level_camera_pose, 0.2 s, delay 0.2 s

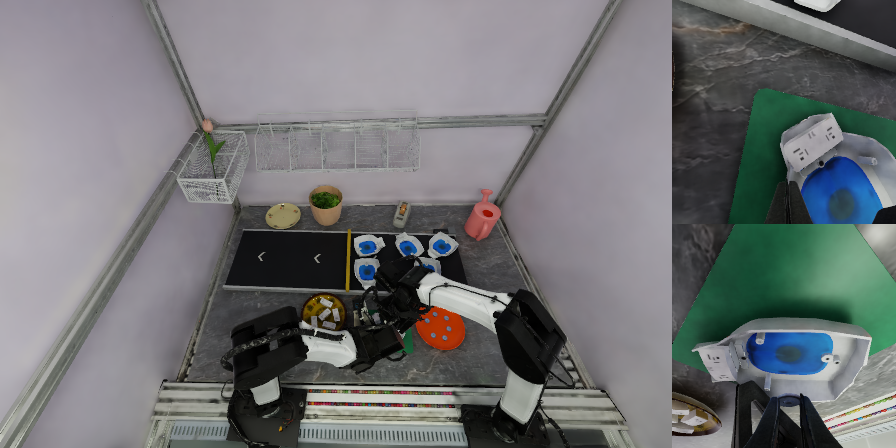R 129 837 300, -23 96 -14, 60 3 -80, 14. L 79 867 303, 17 76 62, 96 -28 8, 3. Camera 894, -2 76 65, 100 3 0
R532709325477596486560503420014 L520717326517576562596472508003

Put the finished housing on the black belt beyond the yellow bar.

R532716326480596483560499420010 L520717326517576562596472508000
